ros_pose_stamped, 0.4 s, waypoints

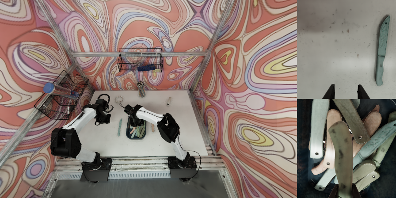R 266 27 82, 6 7 -100, 20 -98 -5, 17. L 288 274 109, 12 0 -99, -1 -100 0, 28. Camera -120 -68 896, 64 0 -77, -1 -100 -1
right_pose: {position: {x: 0.2663, y: 0.0271, z: 0.0823}, orientation: {x: -0.994, y: -0.097, z: -0.033, w: 0.030}}
right_gripper: {position: 0.0166}
left_pose: {position: {x: 0.2884, y: 0.2744, z: 0.1094}, orientation: {x: 0.998, y: -0.004, z: 0.062, w: 0.001}}
left_gripper: {position: 0.0284}

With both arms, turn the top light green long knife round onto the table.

right_pose: {position: {x: 0.2692, y: 0.0300, z: 0.1171}, orientation: {x: -0.992, y: -0.097, z: -0.060, w: 0.055}}
right_gripper: {position: 0.0000}
left_gripper: {position: 0.0282}
